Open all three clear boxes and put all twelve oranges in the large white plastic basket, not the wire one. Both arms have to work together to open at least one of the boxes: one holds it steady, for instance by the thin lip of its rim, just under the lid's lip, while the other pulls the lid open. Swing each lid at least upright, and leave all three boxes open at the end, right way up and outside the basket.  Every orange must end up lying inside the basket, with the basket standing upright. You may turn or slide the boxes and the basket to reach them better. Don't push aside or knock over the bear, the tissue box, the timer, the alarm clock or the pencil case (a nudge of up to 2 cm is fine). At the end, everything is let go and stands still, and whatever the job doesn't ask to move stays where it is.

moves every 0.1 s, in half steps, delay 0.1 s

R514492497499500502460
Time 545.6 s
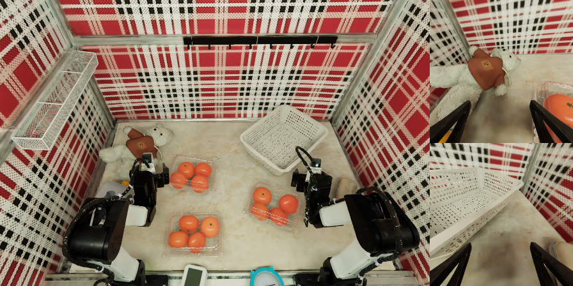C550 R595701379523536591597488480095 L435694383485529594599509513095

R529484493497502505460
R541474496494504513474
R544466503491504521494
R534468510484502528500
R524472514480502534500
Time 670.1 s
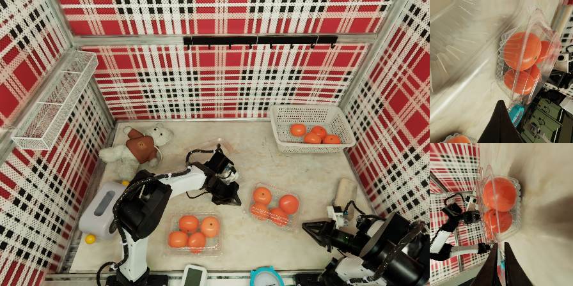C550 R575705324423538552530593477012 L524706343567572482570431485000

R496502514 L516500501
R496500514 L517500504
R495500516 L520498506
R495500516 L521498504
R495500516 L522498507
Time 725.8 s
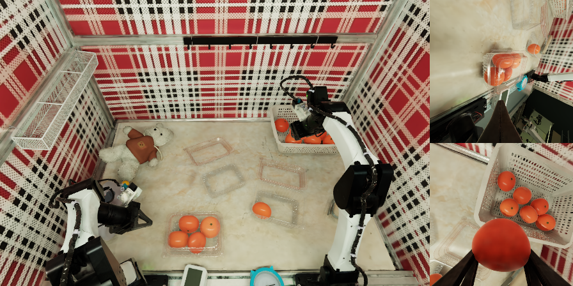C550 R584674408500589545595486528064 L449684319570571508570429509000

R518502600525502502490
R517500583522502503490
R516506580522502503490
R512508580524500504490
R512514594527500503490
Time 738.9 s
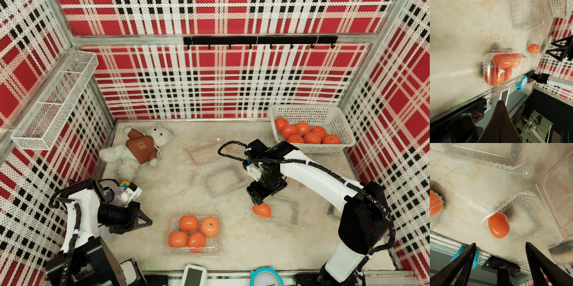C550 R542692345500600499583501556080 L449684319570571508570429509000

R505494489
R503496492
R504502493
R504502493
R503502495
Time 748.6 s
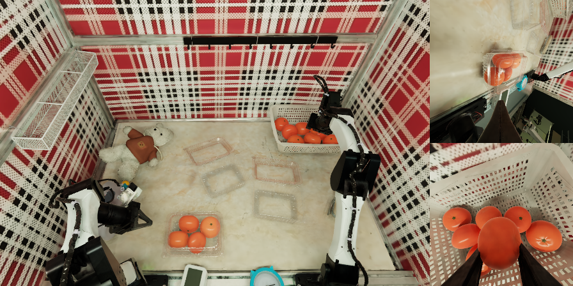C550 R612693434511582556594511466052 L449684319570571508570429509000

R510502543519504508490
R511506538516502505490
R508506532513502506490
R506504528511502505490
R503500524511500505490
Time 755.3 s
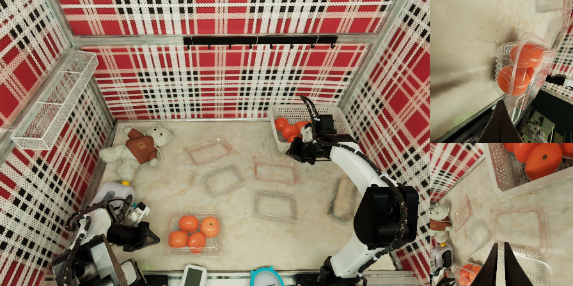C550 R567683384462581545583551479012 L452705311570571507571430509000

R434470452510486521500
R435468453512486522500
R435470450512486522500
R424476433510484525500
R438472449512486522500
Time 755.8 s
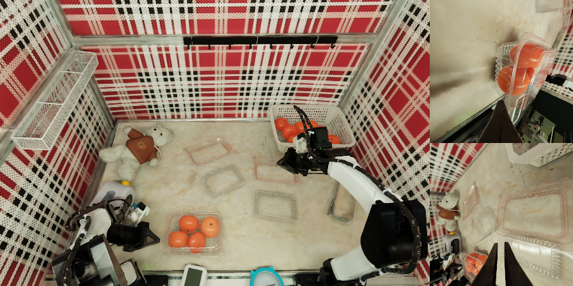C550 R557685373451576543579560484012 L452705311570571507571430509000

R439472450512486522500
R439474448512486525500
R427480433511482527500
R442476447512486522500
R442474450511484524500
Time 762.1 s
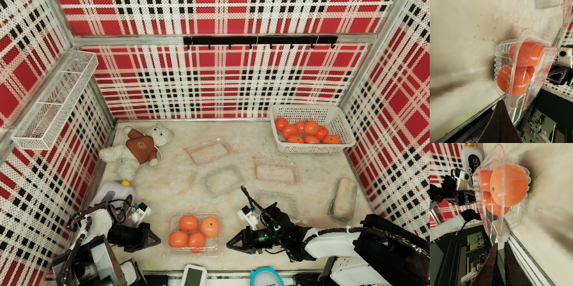C550 R508704307409542493542591503012 L453705311570571506571430507000

R501506503
R501504503
hold
hold
hold
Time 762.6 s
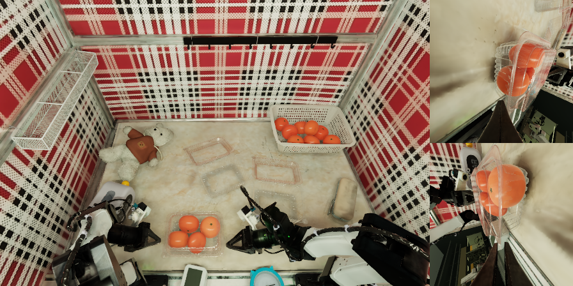C550 R508705307410543494543590502012 L453705311570571507571430508000

hold
R496498499 L504500501
R493498500 L507500500
R488498500 L512500500
R486500500 L512500500
R484498499 L513500502
R481496500 L515502503
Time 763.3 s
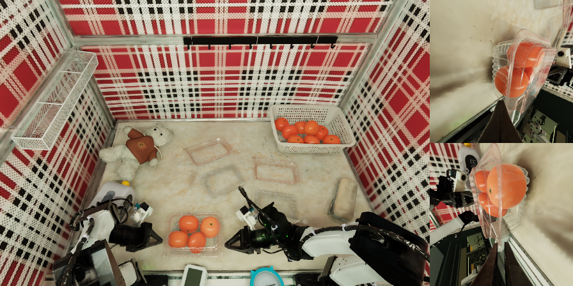C550 R507705307410544493544590501012 L455705311570571507571430507000

R480492501 L515502503
R480490501504500505500 L515500503
R486490503504500505500 L509500504
R491490503504500505500 L505500503
R491490503504500505500 L506500499495498497500
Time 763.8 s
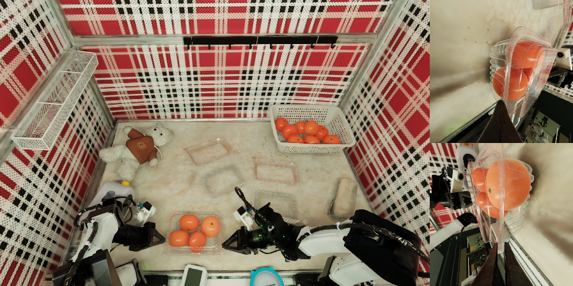C550 R505706307411544493544590500012 L457705312569572508572431506000

R492490502504500505500 L505498496495498497500
R492490502504500505488 L506498494495498497500
R492490502504500505488 L506498494
R493490500504498505500 L506498494
R493490500504498505500 L506498494
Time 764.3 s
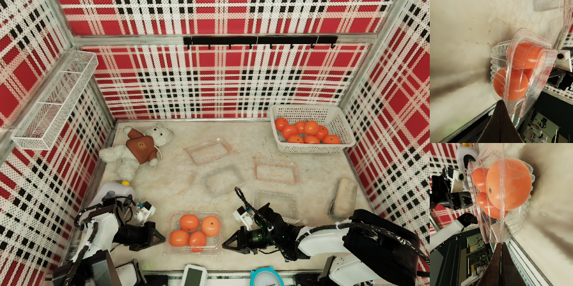C550 R504706307411544494544590500003 L457706312569572508572431507000

R494490501 L506498494
R494490501 L506498494
R494490501 L506498494
R494490501 L506498494
R494490501 L504498493
R494490501 L506498494
R494490501 L506498494
R494490501 L506498494
R494490501 L506498494
R494490501 L506500494
R494490501 L504502493
R494482501495498504498 L504504493
R494474501488498504498 L506504494
R493464503479498503498 L506506494
R493458503473498504498 L506506494
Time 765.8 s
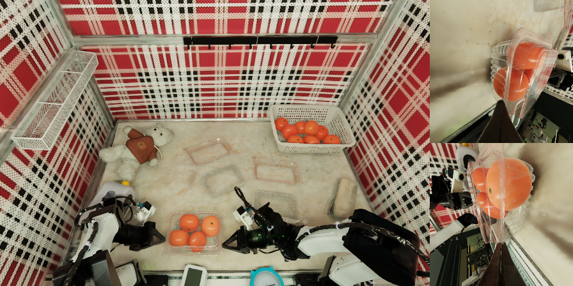C550 R504705307411544493544590499003 L457706312568572509572431507000

R494458501473500504498 L506508492
R494460501476500503498 L506508492
R495462504478500505498 L506508492
R495462504480500506498 L506510492
R494462506480500506498 L506510492
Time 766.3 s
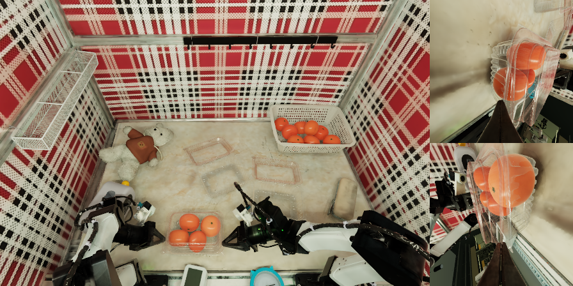C550 R504701308411543488545589488003 L457706313568573509572431508000

R494464506483500503498 L506510492
R495468504488500504498 L506510492
R495474504492500504498 L506510492
R495476504495500504498 L506510492
R495478504497500505498 L506510492
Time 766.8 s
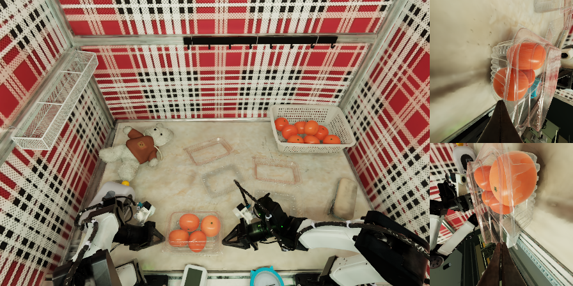C550 R504699308411542485545588482003 L457706313568572509572431508000

R496478502497500505498 L506510492
R496478502497500505498 L506510492
R496478502497500505498 L506510492
R495478504497500505498 L506510492
R498468506497500505498 L506502492
R501458510497500505498 L506496492
R498450513497502515514 L506496492
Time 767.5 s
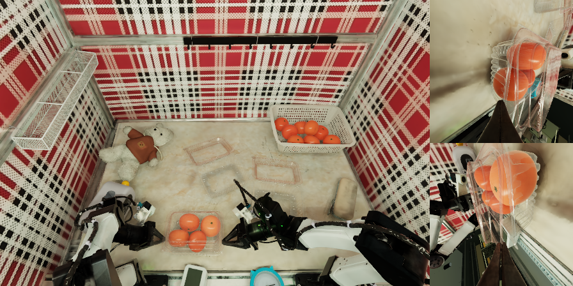C550 R504699308411543484545587480003 L457706313569572509572431508000

R496446514497504527512 L506496492
R493440514499506535525 L506498492
R500444512497508537516 L502500494
R503452509495506530527
R504454512493504524519
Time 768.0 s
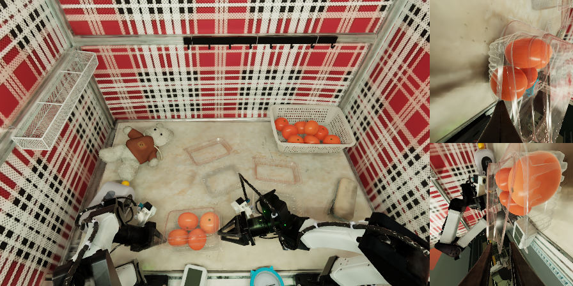C550 R501688311404525488527594480038 L458705312571570507570429509000

R495450518493502514528 L496502499
R488450521492502504519 L494502501
R480438530493500500528 L494502501
R479434536493500496519 L494502501
R492458526493500493510 L494502501
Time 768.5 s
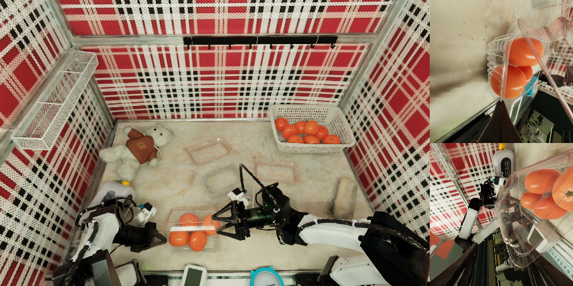C550 R496676316402516489518596481078 L458705311571570507570429509000

R505470532491500489511 L494502501
R514474540489500488511 L494502501
R513478538491500489506 L494502501
R512482547498498492500 L496502502
R511498555500496488500 L496500502
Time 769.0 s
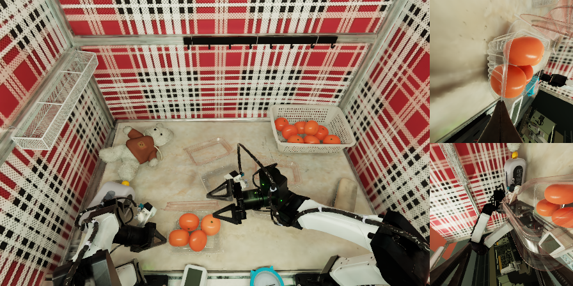C550 R494663325402515491517597481093 L458705311570571507570429508000

R512510551500496488500
R512516558503496488500
R514520559508494488500
R512522551505496489500
R514536552508496491500
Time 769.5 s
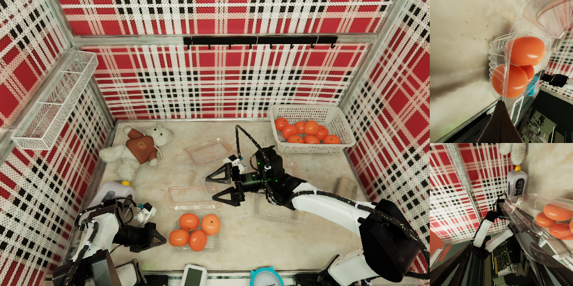C550 R493661338402519492519597487093 L457705311570572507571430508000

R513550549508496491500 L499498504
R512550544504496493500 L501498503
R515552539506498494500
R514548526508496496500
R513536520508496498500
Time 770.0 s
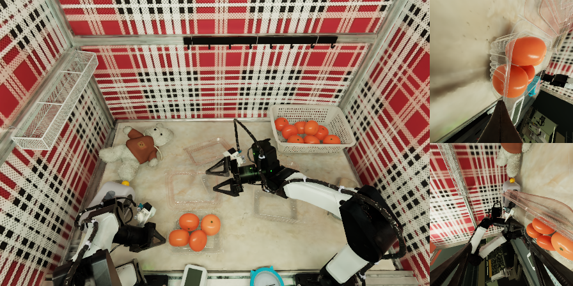C550 R494668348403522493523597493093 L457706311569572507571430508000

R512532522507496500500 L502498501
R510526521504496501500 L499498502
R511524519
R511520517
R512518515
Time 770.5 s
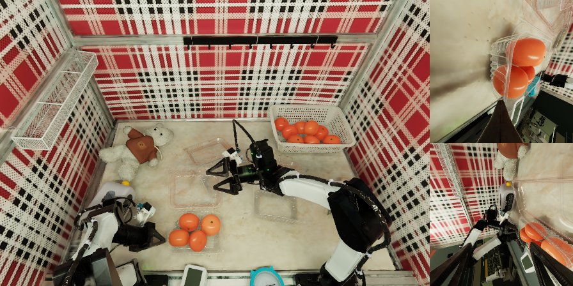C550 R494674352403523493523597497093 L457706311569572507571430508000

R512516515
R511516517
R512518515
R512516510
R513512506
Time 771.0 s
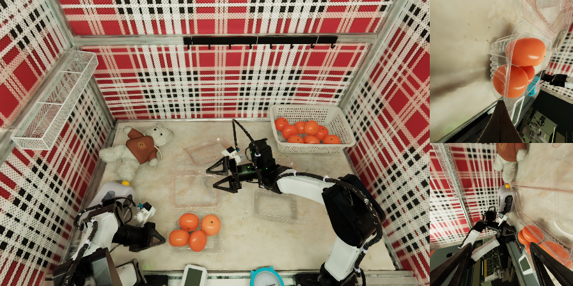C550 R493676354403523493523597497093 L457705311569572507571430508000

R514510504
R512508503
R512508503
R512510503
R511510502
R507508500
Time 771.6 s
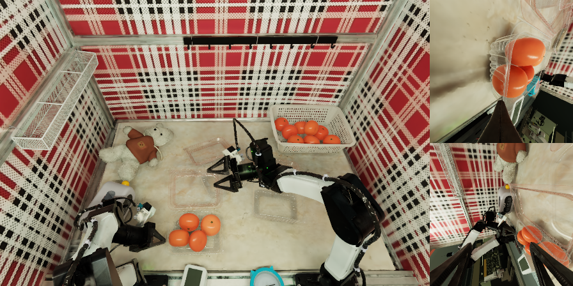C550 R494676355403522493522597498093 L457705311570571507571430508000

R505508496
R502506497
R501504498
hold
hold
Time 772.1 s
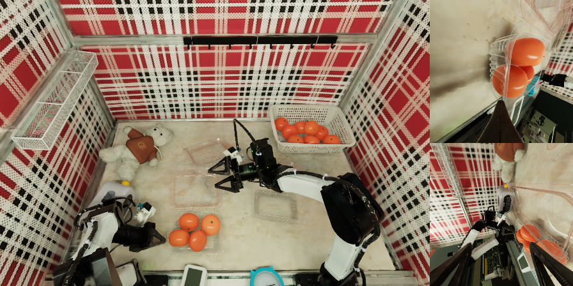C550 R495677355403523492523597497093 L457705311570571507571430508000

hold
hold
R507488483506500499496 L488488500
R511476464509498497500 L474474500
R511474447519494493500 L457458507505502503514
R507472438525492490500 L448448509507504507510
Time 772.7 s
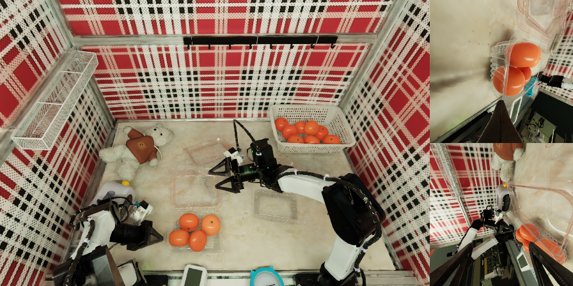C550 R496677354403524491524597498090 L454702313570571510570429509001

R502478435531490489500 L445446507507508512507
R499494447522492488500 L464466496501510510500
R499508454520492487500 L465474499501508513500
R499512458523490487500 L457478507503506517500
R496508452527488484500 L440470522511502524500
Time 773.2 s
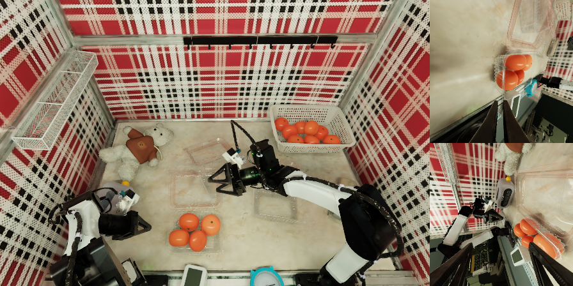C550 R496674345406531489529595514090 L444692319565574517574433503011

R496496459524490489500 L450480517508502520500
R494488462527488492500 L450482517507502522500
R489486466530486491500 L445482521508502524500
R485486464534484489500 L434476531513500528500
R482486462535480487500 L426470535515498532500
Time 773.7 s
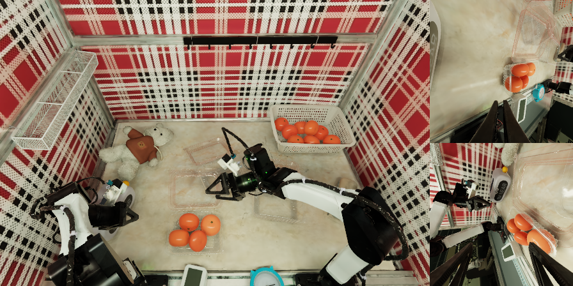C550 R494676338410540484534589530090 L433685326555579527583444497011

R484490463533480486500 L424470536517498533500
R484494466533480486500 L425470537516498534500
R482504466533478483500 L428462536516496534500
R482512466532476480500 L433456537517496535500
R483516472527480482500 L441460531515496529500
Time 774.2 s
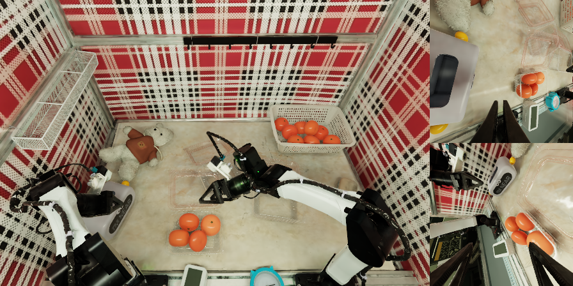C550 R489674333415549480534579552090 L421676334540583539591460494011

R483526472526476479500 L452468526512496525500
R481530471528474475500 L460476521509496523500
R477530470532468473500 L470488513503498517500
R478530468535466473500 L475496510503498514500
R482534469536464471500 L480502506501498510500
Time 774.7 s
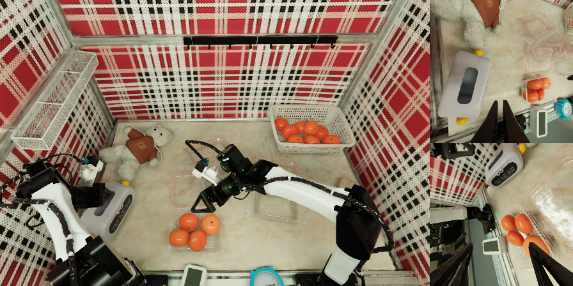C550 R482676329425562476530564571090 L416670337532583545594468492011

R487536470536464471500 L482506505499498509500
R488538471534462470500 L482506505499498509500
R491536470534462470500 L482506505499498509500
R494536472533462472500 L485504505500498507500
R497536472533462472500 L491502503
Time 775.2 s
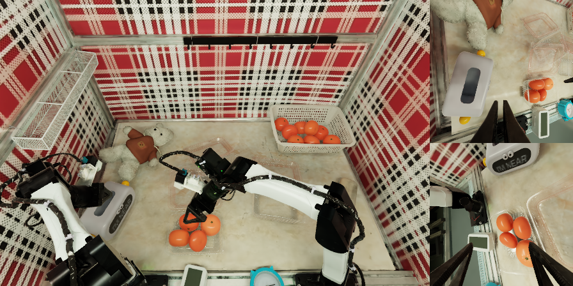C550 R476680325440576475518543588090 L414671337530584545595470493011

R499534473535462473500 L493502503
R498534474535462473500
R499532476535460473500
R500530478535460473500
R502530479536460471500
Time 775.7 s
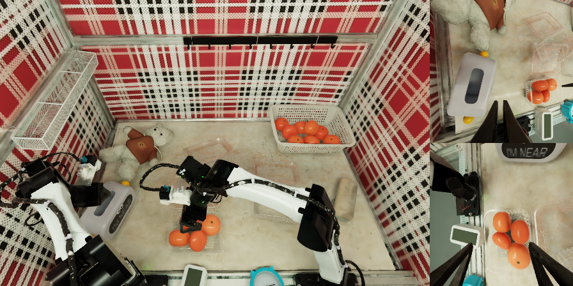C550 R472683322454586479501524597090 L413671337528585545596472493011

R504528479536462471500
R506528480536462471500
R508528481534462470500
R507528483534460470500
R508530484533462469500
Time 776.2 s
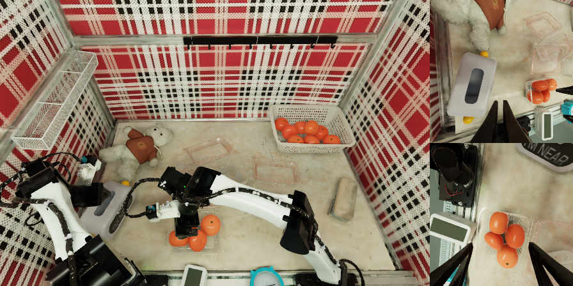C550 R468686319468594490478503598090 L413671337528585545596472493011

R516526487525472473500
R519524489519478474500
R520522492518480476500
R513522492518480476500
R514528486514484476500
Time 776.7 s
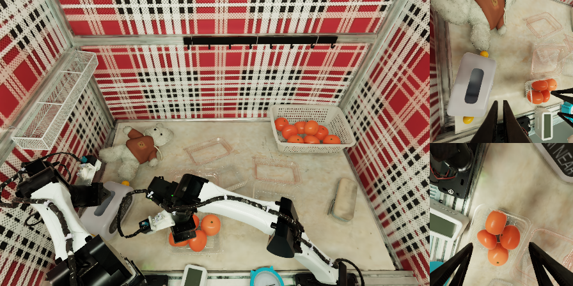C550 R465689318478598500460491591090 L413671337528585545596472493011

R517530485509488475500
R523526487505492477500
R523518491504496483500
R523510491502498487500
R518508490502498489500
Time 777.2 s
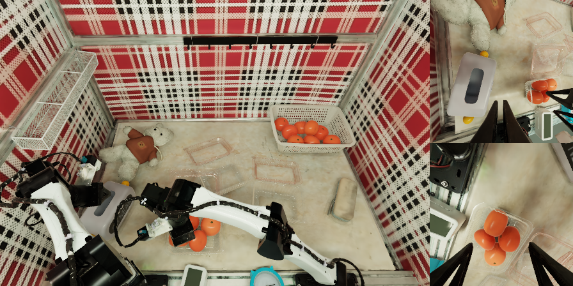C550 R465692317484599502455491589090 L413671337528585545596472493011

R518508490502498489500
R518508490502500489500
R517506489501500491500
R511506491500500493500
R509502494
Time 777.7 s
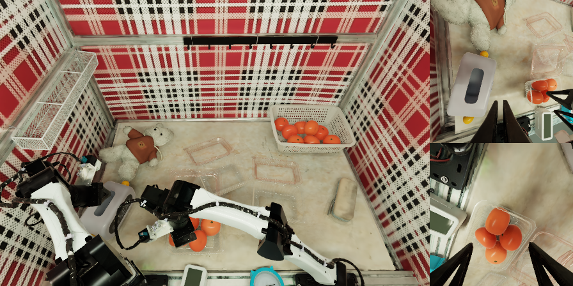C550 R467693316489599503453492588090 L413671337528585545596472493011

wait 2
R499496502
R499494502
R499496502
R497496501
R499496502
R497496501
R497496501
R497496501
R497496501
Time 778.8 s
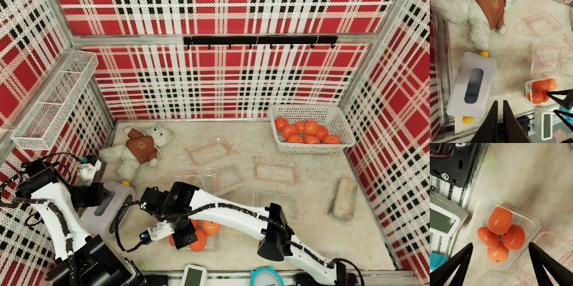C550 R468694316490599503454493588090 L414671337528585545596471493011

R497496501
R497496501
R497496501
R499496502
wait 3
R500510500500500500491
R499520502500500500491
R501546503500500500495
R498558506
